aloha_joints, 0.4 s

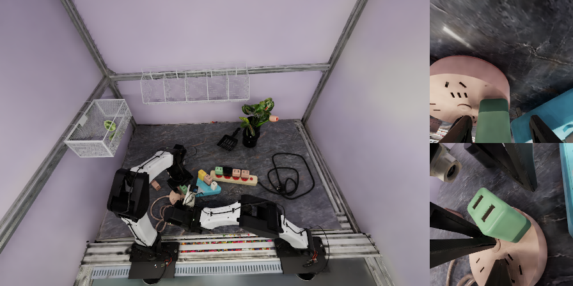R joints 80 131 87 -5 41 82, 207 208 42, 74 37 -56, -5 -81 -59, 0. L joints -15 102 68 -63 12 -57, 264 194 54, -17 -17 -97, 68 -73 1, 58. Camera -111 26 876, 62 1 -78, -3 -100 -3
[-0.262, 1.778, 1.192, -1.102, 0.211, -1.003, 0.62, 1.388, 2.282, 1.517, -0.080, 0.714, 1.426, 0.00]

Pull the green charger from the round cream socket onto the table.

[-0.260, 1.778, 1.190, -1.120, 0.221, -1.004, 0.63, 1.388, 2.293, 1.518, -0.117, 0.702, 1.426, 0.00]
